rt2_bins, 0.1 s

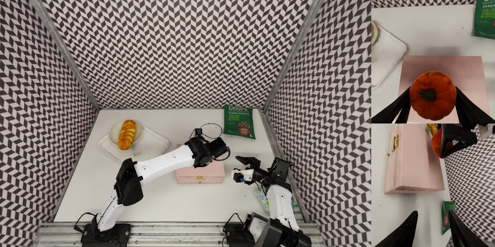R 260 -276 139, 66 61 -43, 60 -9 79, 54. L 308 -86 160, 59 6 -81, 4 -100 -5, 70. Camera -104 -41 894, 63 1 -78, 0 -100 -1

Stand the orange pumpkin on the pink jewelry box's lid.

0 128 128 128 128 128 128 102 127 125 126 128 128 127 63
